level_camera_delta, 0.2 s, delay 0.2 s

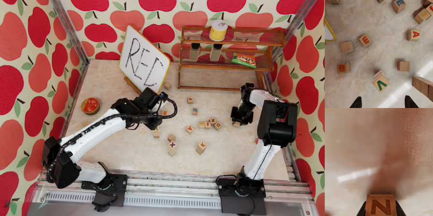R 379 938 455, -3 100 -8, 94 0 -33, 30. L -40 766 396, 31 89 34, 74 0 -67, 48. Camera 955, -1 86 51, 100 1 0

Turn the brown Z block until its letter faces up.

R501487504502500500487 L500500500500500500499
